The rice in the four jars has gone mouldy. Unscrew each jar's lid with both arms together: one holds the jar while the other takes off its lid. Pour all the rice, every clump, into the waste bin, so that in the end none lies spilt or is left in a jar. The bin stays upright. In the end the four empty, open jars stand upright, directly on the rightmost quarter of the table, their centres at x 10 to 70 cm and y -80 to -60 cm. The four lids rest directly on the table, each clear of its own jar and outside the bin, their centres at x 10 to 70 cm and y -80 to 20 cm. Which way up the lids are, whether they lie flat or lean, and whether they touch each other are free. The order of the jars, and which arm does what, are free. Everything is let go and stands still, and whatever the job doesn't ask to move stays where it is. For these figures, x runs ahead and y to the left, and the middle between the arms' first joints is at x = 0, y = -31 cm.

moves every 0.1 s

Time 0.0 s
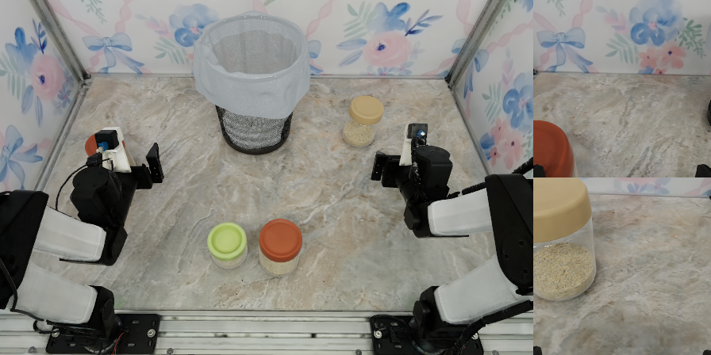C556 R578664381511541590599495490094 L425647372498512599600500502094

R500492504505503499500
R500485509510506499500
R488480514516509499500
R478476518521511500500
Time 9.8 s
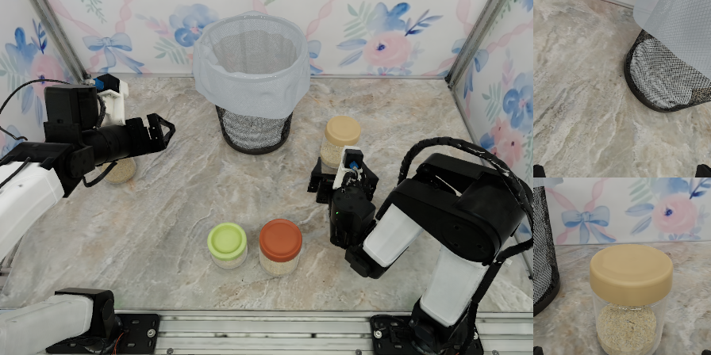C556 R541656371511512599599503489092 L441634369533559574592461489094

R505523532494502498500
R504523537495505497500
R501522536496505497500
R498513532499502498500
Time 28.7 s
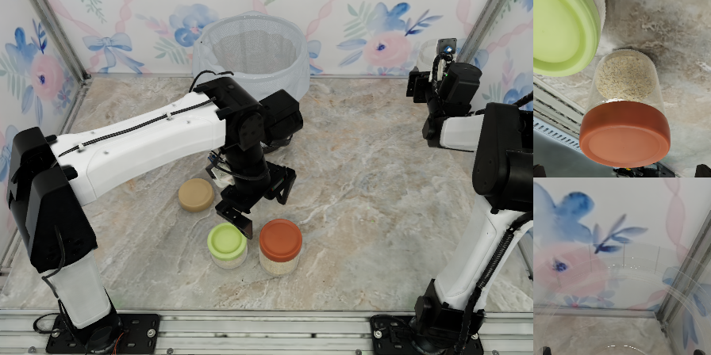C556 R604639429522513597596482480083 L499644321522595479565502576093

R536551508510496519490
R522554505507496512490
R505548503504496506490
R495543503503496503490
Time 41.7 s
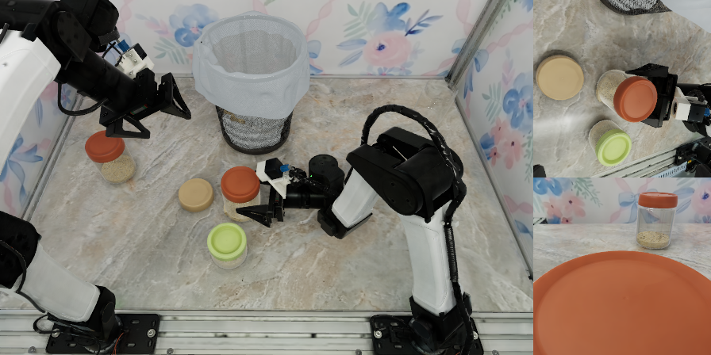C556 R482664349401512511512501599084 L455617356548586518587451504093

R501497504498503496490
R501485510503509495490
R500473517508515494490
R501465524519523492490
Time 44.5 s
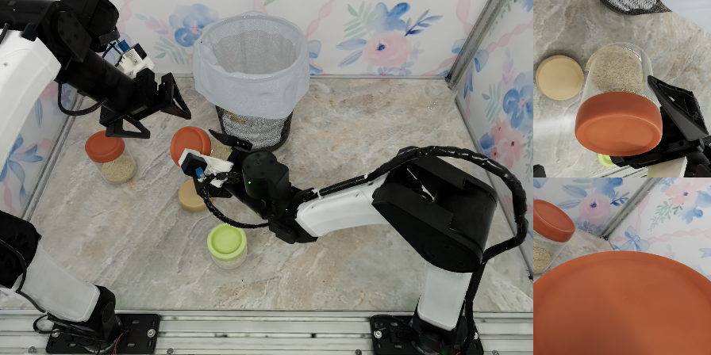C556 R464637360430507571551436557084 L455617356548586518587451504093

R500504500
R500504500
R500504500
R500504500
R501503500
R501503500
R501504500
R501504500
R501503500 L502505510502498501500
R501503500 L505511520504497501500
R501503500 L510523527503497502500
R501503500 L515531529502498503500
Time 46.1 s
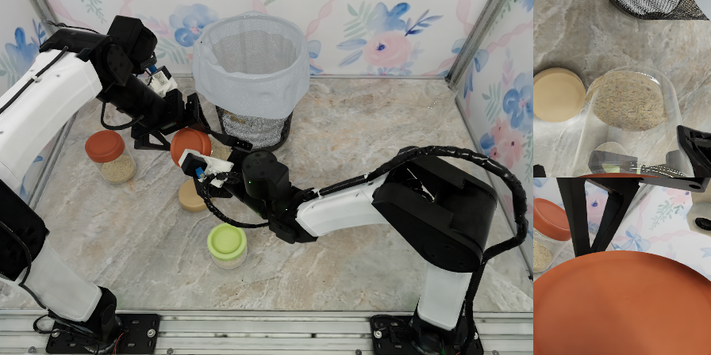C556 R464638360430508571550435558084 L461633360544588516589455507093

L505493480506500499500
L503493479504501499500
L502493487504500499500
L502495494
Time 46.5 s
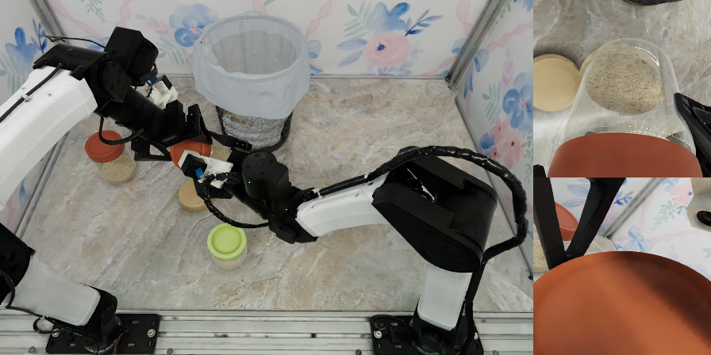C556 R464638360429509570550435558084 L462633355544588517589454506093

L501494496502501499476
L501492496501502498476
L500493496500501499483
L500493496500501499484
L502492496496494494484
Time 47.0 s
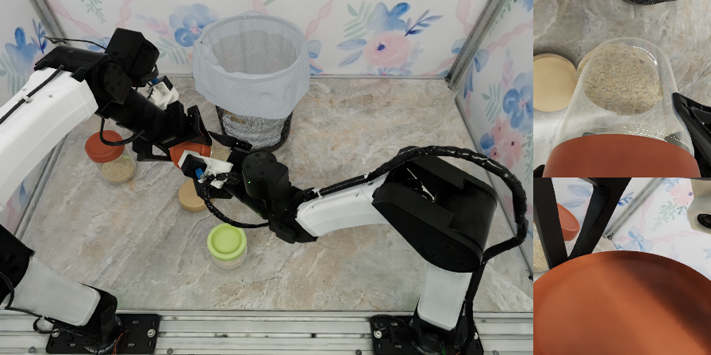C556 R464638360429509570549435558084 L463633355545588517588454506087

L503490497492486489490
L504490497487474482490
L505489498483465476490
L504489498480460473490
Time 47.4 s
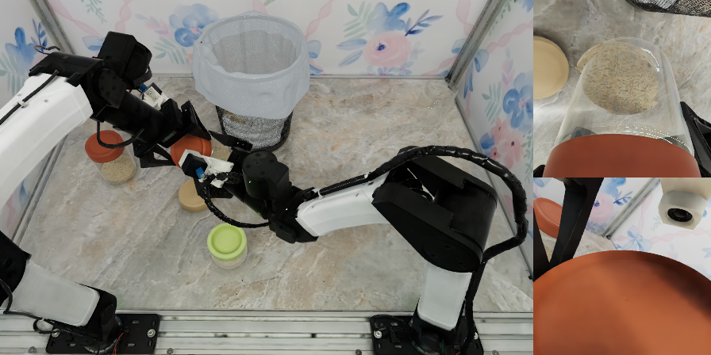C556 R464638360429508570550435558084 L463633354553583519577444532087

L503487499478457472490
L503487499478456471490
L502487500478456471490
L502487499479458472490
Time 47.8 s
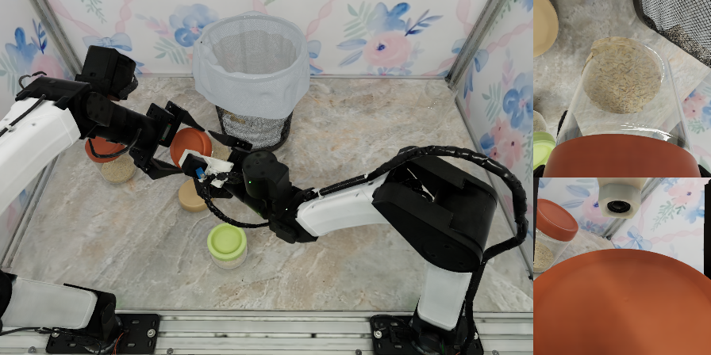C556 R464638360429508570550436558084 L464633353562573528540440569087

L501488500480460473490
L501488499483467477490
L501489499486472481490
L501491498489480486490
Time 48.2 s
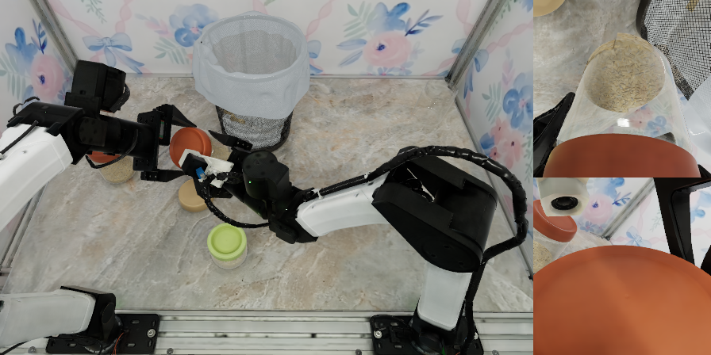C556 R464638360430508571551436558084 L465632352565566538504448585087

L500493497492486489490
L498492492494493494490
R499501499 L496489486496498497490
R499501499 L491485481498502498490
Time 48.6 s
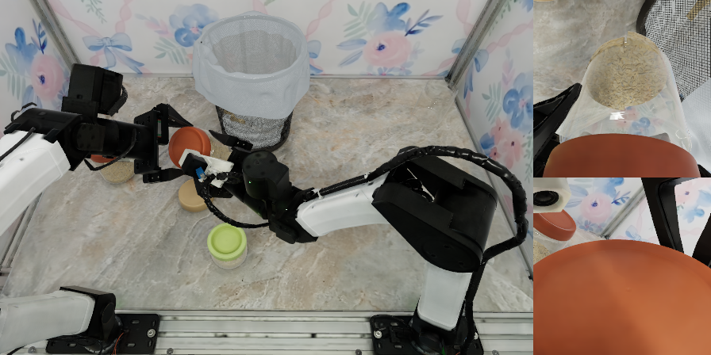C556 R465638360430508571550435557084 L465631351565565539494453588087

L486481477499504498490
L475483479500504499490
L467489483501503499490
L469491490502501499490
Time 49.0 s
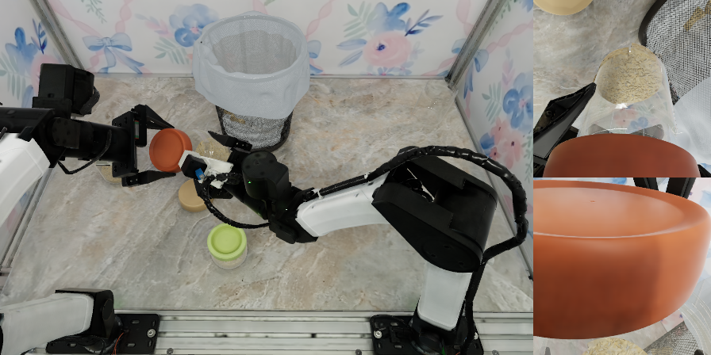C556 R464638360429509570549435558084 L456629348564565539492455589087

L478489493503500498490
L492487494504502498490
L499486495504503498490
L503486495504503498490
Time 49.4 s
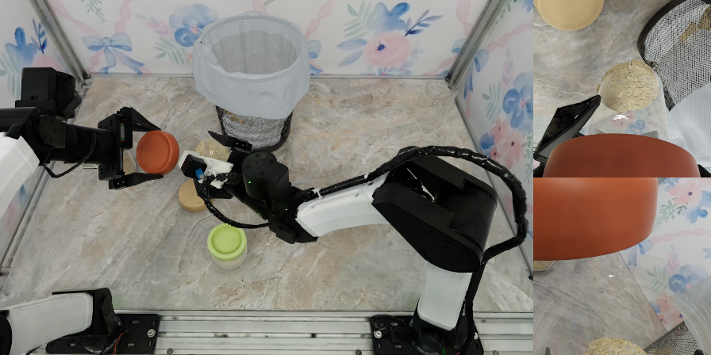C556 R464638360429509570549435558084 L451630348564565540491455589087

L503486496504502498490
L503486497504502498490
L502486497504502498490
L502487497503502499490
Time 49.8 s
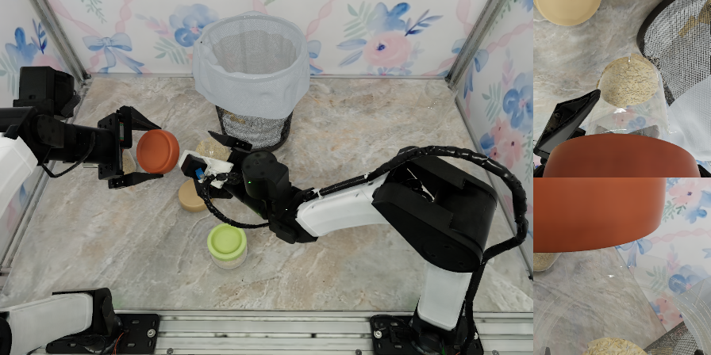C556 R464638360429508570550435558084 L452628347565564540491454588087

L501491498
L501496498
hold
hold
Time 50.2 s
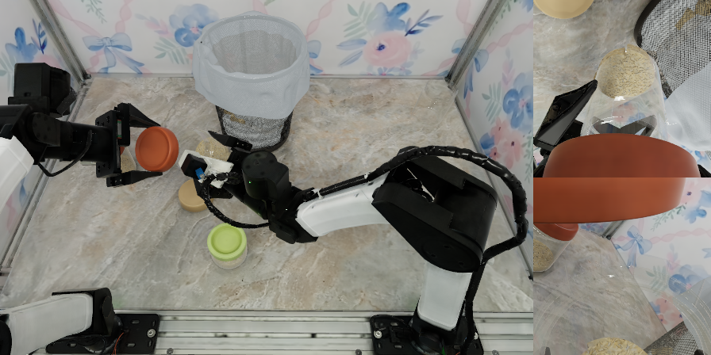C556 R464638360429508570550435558084 L452626347566563540492452588087

hold
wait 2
R503502501498503496490 L490509493497498505490
R507504502495505493490 L481517486494496510490
R514492501493509490490 L468527478490492515490
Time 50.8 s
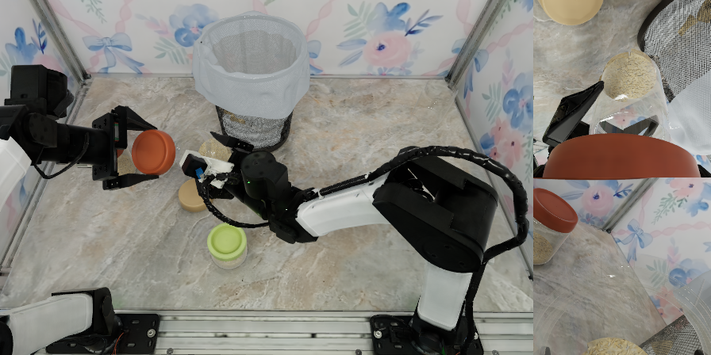C556 R466640361432513572549435558084 L449627345563566541492454588087

R519475499493511488490 L461535472487490519490
R528448497494514490490 L462547475482491518490
R534435494495515490490 L466557480478492517490
R542435493495517490490 L477567493475495517490
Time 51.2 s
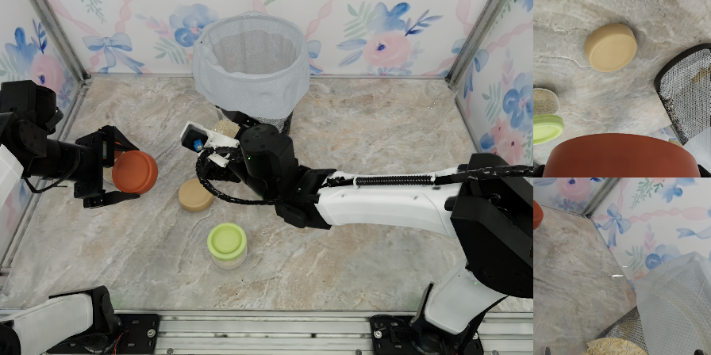C556 R474620362443517580555434552084 L440637339549580536490464593087

R548442494495518488490 L485573503474497518490
R550454502494520487490 L493579508474500520490
R551460509494522487490 L499581511477502522490
R552463523495526489490 L500576506483502517490
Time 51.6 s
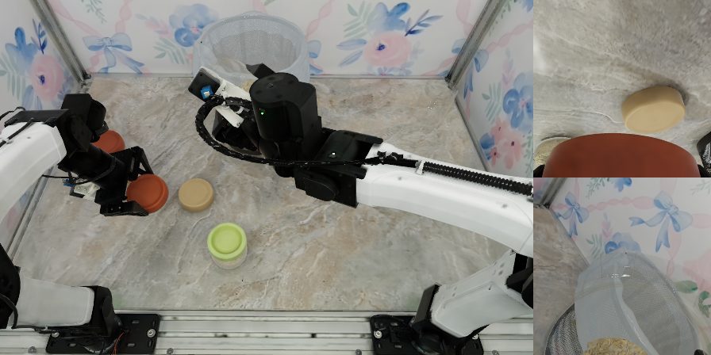C556 R486597364459518590562433541084 L440659341536593511499489599087

R555464534496529490490 L499571502489501513490
R560468545498533490490 L496556496494499508490
R559478551498535489490 L496544494496499505490
R551494555497532481490 L497533491496499504490
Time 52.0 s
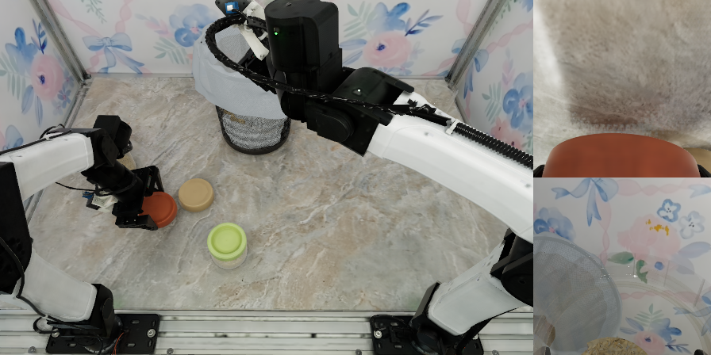C556 R504579380491515598572433517084 L440674340532595504500496600087

R545500557496529474490 L497528488494499504490
R525508558494518460490 L497521488494499504490
R508511558492509449490 L497516489494499504490
R489521555489499441490 L498510489495500502514
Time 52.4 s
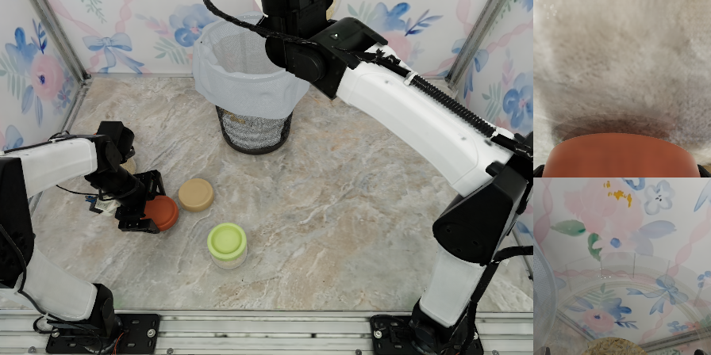C556 R513577400516513598552415503084 L440677340532595504500496600087

R477529553486493436490 L499506489494500501508
R477534544485491435490 L499506488494500501507
R479533538485490435490 L499507488494500501500
R487528524485489436490 L499507488494500501500
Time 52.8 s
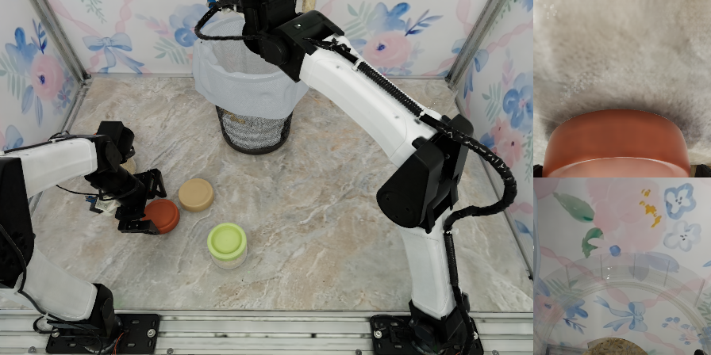C556 R508584415518513598498401513084 L440677340532595504500496600093

R492520514486489438490 L499507488494500502500
R495515505488490447490 L499507488494500502500
R496513502490491456490 L498507488494500502500
R495515502491493467490 L498507489494500502500
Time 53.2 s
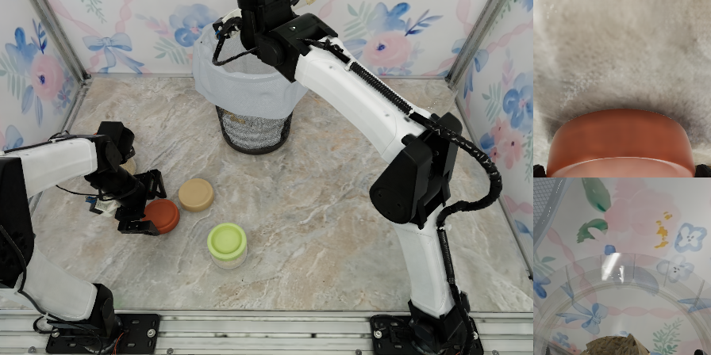C556 R508586417517513598454413519084 L440677339532595503500497600093

R496517501492495475490 L498506491495500502500
R497512500494496483490 L498505493497500502500
R497512500495497488490 L499503495
R497512500495497491490 L499502496
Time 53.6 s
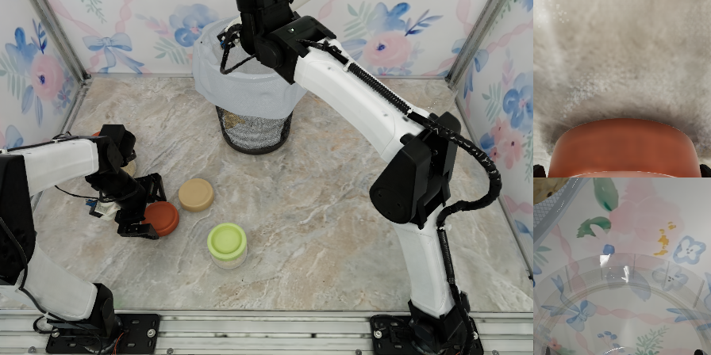C556 R508586417516513598443420520084 L440678337531595499500501600093

R498512500495498493490
R498512500495498494490
R498512500495498494490
R498512500496498494490
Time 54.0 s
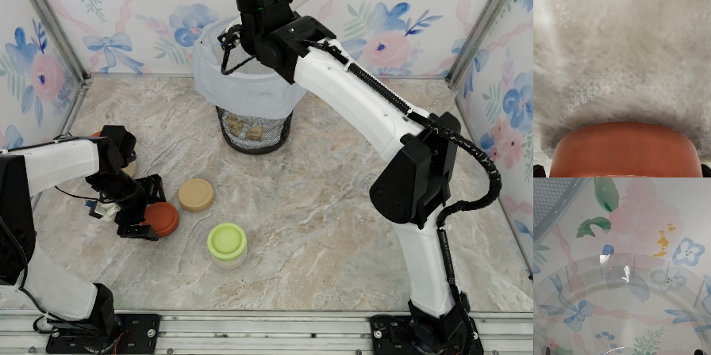C556 R507587417515513598441421520084 L440678337531595499501501600093

R498511500496499495490
R499509500497499497490
R500503499
hold
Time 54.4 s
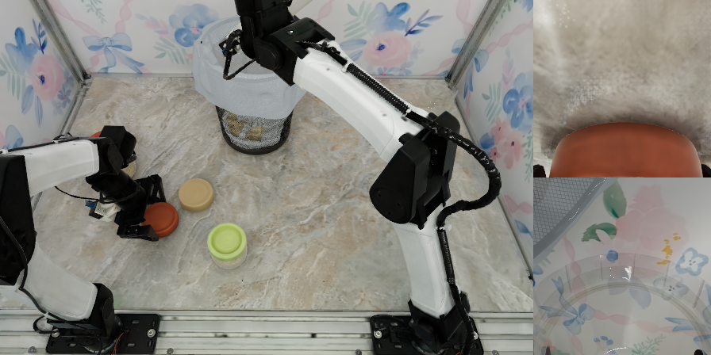C556 R507589417515515598438424521084 L440679336531595499501501600093

hold
hold
hold
hold
hold
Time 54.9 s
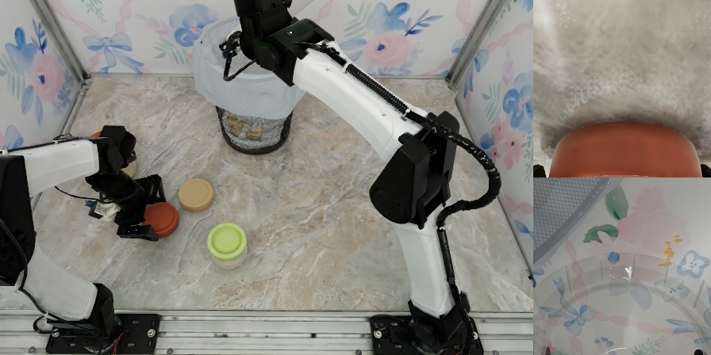C556 R507590417515516598438425522084 L440678336531595499501501600093

R500498499
R500497499
R500497500
R503493498503501510490 L500495496497500500500
R505488495505502520490 L500489491494500500500
R513482491508504534490 L500472490494500500500
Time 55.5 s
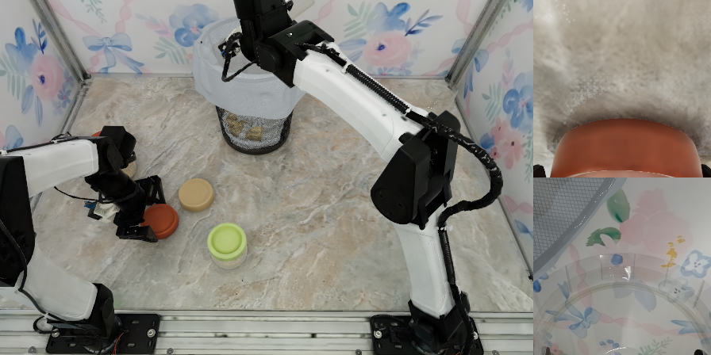C556 R507591417515517597441422522084 L440678335531595497500503600093

R520473487511505546490 L501457493495500500500
R528466482514507556490 L509451497500504500500
R532463478515509563490 L516454496502507501500
R535468482516508565490 L532469485501515501500
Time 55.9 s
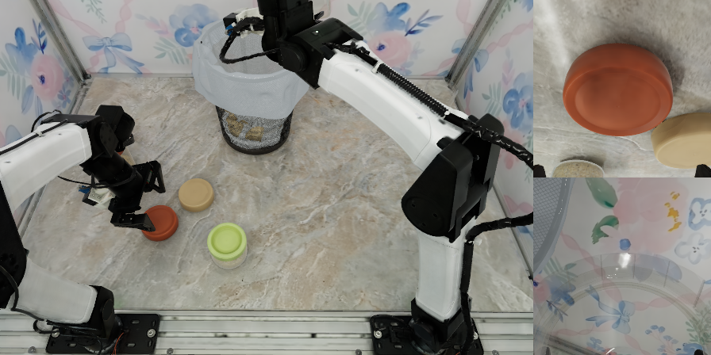C556 R516586411515516598486403518084 L443664335530595498507500600093

R535476488516507565490 L543480478500520502500
R542493503516506561490 L552483472497524501500
R546505516516505558490 L555480471496524500500
R550517526515505551490 L551477478498521499500
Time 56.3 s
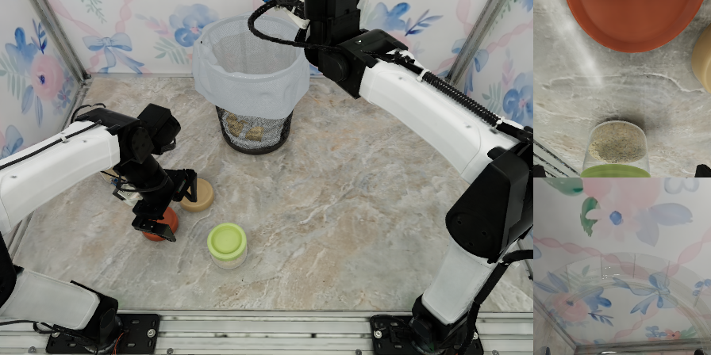C556 R531588411517514597539408507084 L460658326528595489535500594093

R551520530515504546490 L546480482498519499500
R549522528516502543490 L533488489498513500500
R548522524517502541490 L524494493498509500500
R543528521516501540490 L512497498498503500500
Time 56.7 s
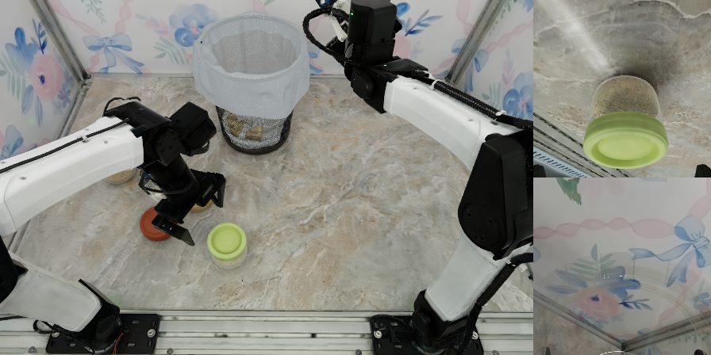C556 R551604420522516596568427497084 L471654322526595486550499587093

R539532521516500539490 L506499501
R535538521517499540490 L503499503
R533544524517499540490 L503499503
R531552525518498541490 L503499503
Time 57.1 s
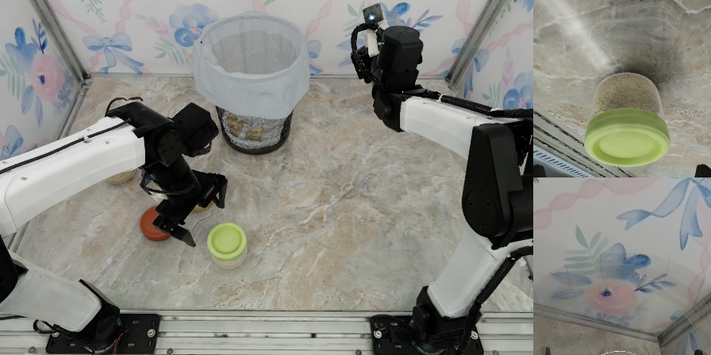C556 R567619425522513597589456486084 L471653322526595485550500587093

R531555524519497541490 L504499503
R532556518519497538490 L503499502
R533553514519498535490 L502500501
R524555508515499525490
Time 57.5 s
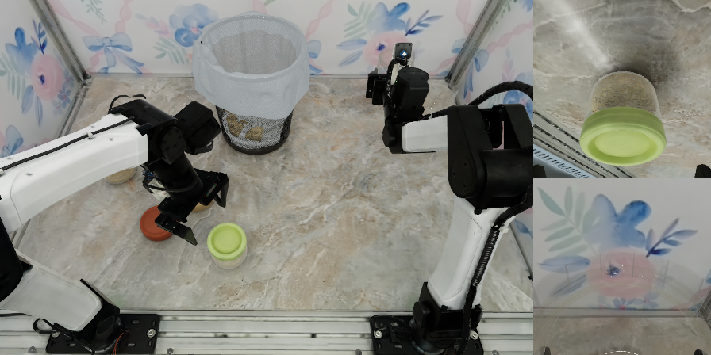C556 R580642430521512597597488481084 L472653323526595484550501587093

R516558504510499516490
R504550501506498509490
R499541499504498505490
R496528500503498503490
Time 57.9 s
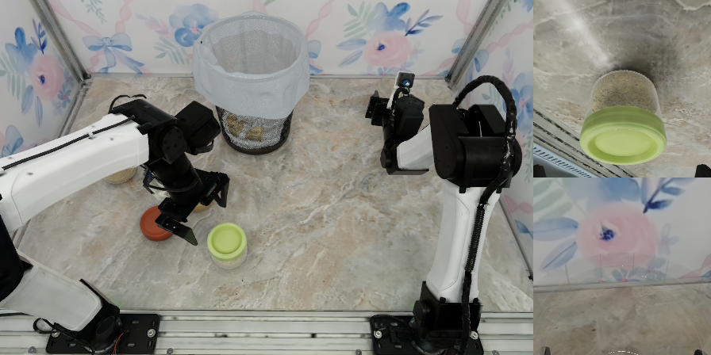C556 R583659430520513597598497480084 L472653323526595484550501587093

R497523500502499502490
R497516500
R497513500
R497507502501500501514
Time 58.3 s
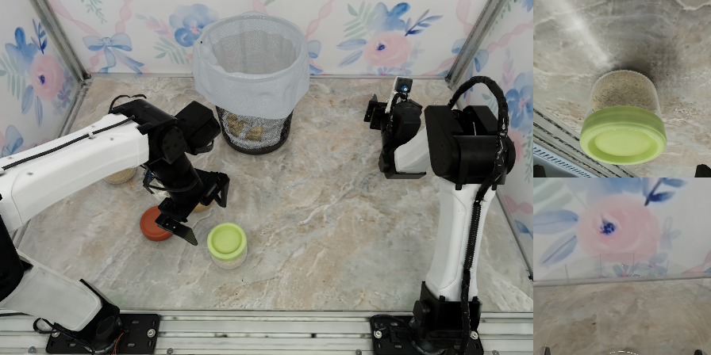C556 R583662430520512597598497480084 L472653323526595484550501587093

R497505502501501500510
R497506502500501500509
R498506502
R498506502
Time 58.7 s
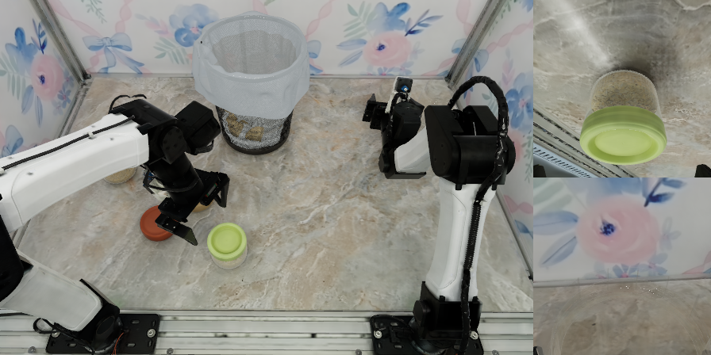C556 R583662430520512597598497480092 L472653323526595484550501587093

R498506502
R498506502
R498505502
R499505502
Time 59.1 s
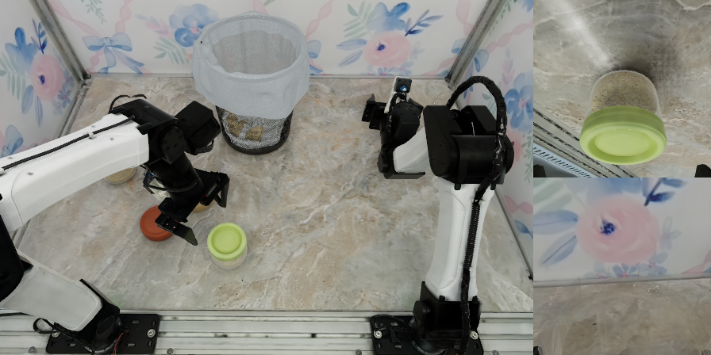C556 R583662430521512597598497479092 L472653323526595484550501587093

R499504502
R500502501
hold
hold
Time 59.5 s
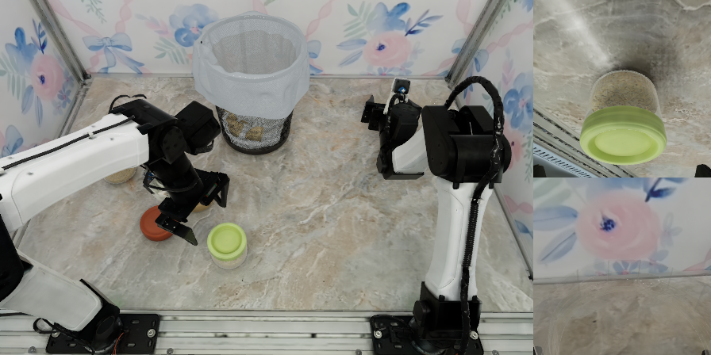C556 R583663430521512597598497479092 L472653323526595484550501587093

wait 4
L503504504502500499500
L506509509504500498500
L507522509503500498500
L507534507502499499500
L508535498500498501500
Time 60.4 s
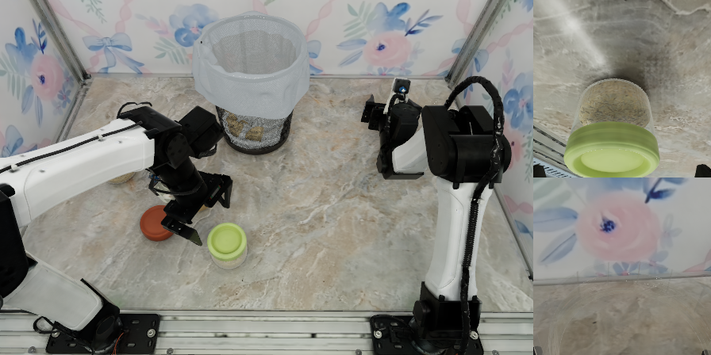C556 R583663430521512597598497479092 L473659324527595485550500587093

L512527493499497501500
L517514490
L518508489501499500500
L515506488500500501500
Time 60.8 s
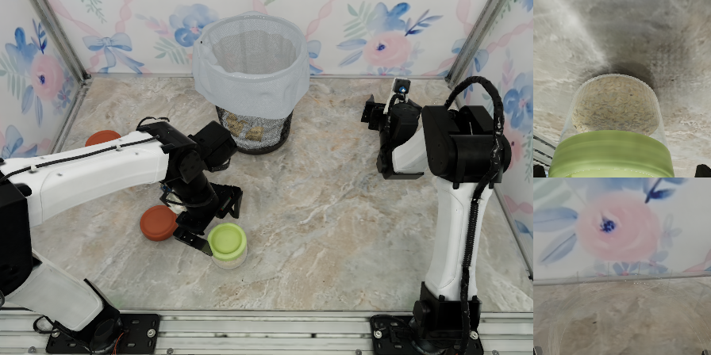C556 R583663430521512597598497479092 L479663321527595484550500587093

L512506489500501501500
L506506493
L502505497
R499495495 L500504500
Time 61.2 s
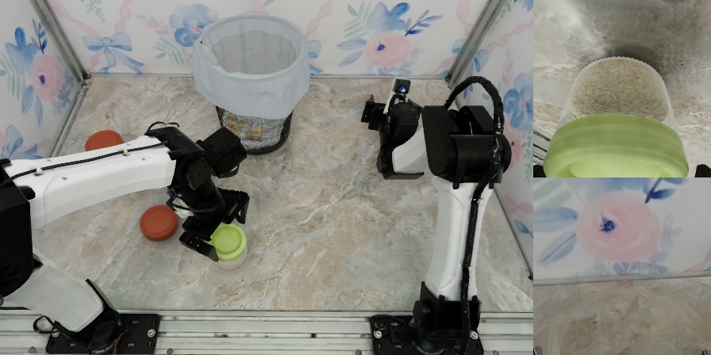C556 R583663430521512597598497479092 L481663319527595483550501586093

R499491490 L499504500
R496481474501501498500 L499504500
R493470460502502495500 L499504500
R482462450503501489500 L499504499
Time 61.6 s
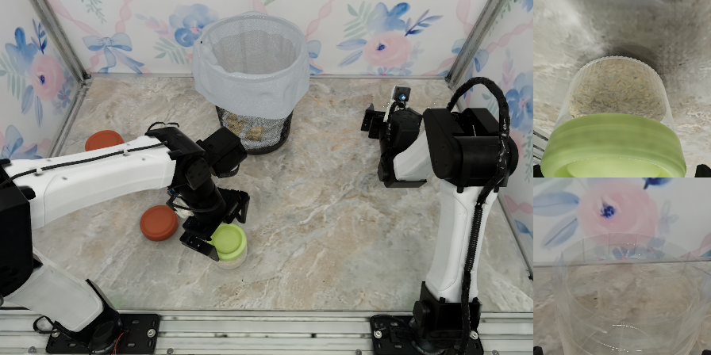C556 R581664422521516596598495479092 L481663319527595484550500587093

R473460447503500484500 L499504498
R457472448501495481500 L499503498500500501471
R447484450498490480500 L499501500500500501471
R439489454497485481500 L499500500500500500483
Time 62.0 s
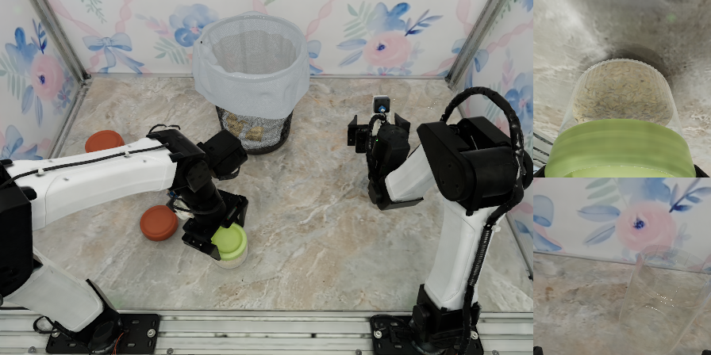C556 R565658406514514598597480489092 L481664318527595484550501586082

R436489456498481482500 L499500500500500500483
R435486457500479484500 L496493498500503501483
R435487456500478485500 L493486495499507502490
R434489456500476486500 L489473508504519498490
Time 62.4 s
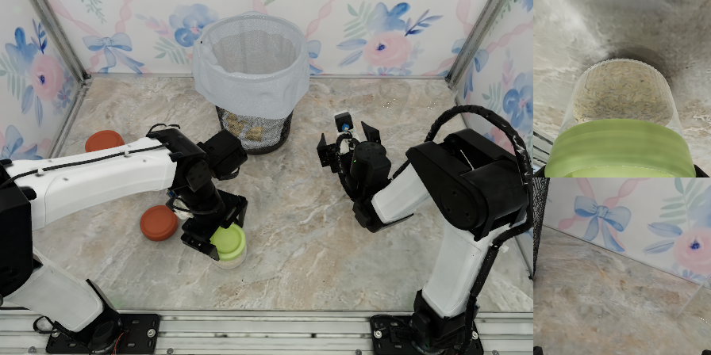C556 R542655392492514599594467512092 L480663318525595483553502585082

R433492456500475486500 L487461520510530494490
R433497457500475487500 L484455544519540488490
R432501456500475487500 L478457557525547485490
R433502455500475488500 L476464564528550487490
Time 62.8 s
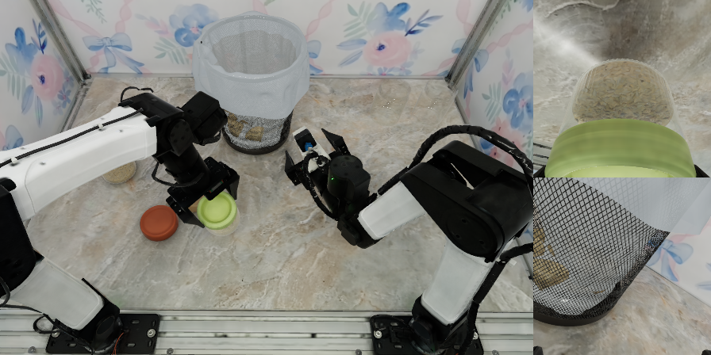C556 R517653378467513593584459536092 L474652333530595492575482563082

R434500455501475489500 L478470565530551489490
R436496454502476491500 L483481563529548492490
R435493455504476493500 L485487563528544494490
R440490458504478495500 L489492549520530495490
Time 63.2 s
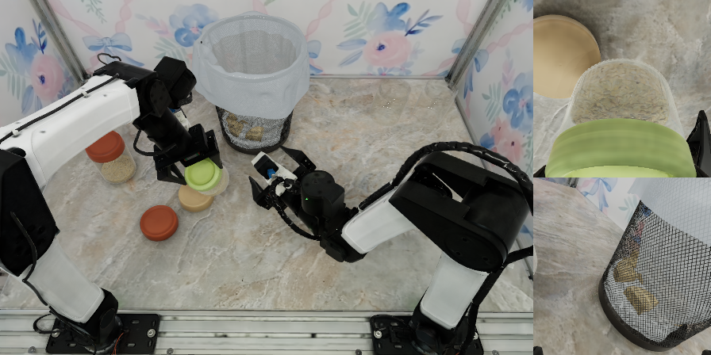C556 R495652363444515582569453555093 L465650353533595501592468524082

R446491461504481496500 L494492538514518495490
R463496471503486496500 L500490523510510495490
R475500478502490496500 L504487515508507495490
R489505489500495495500 L506486512507505495490
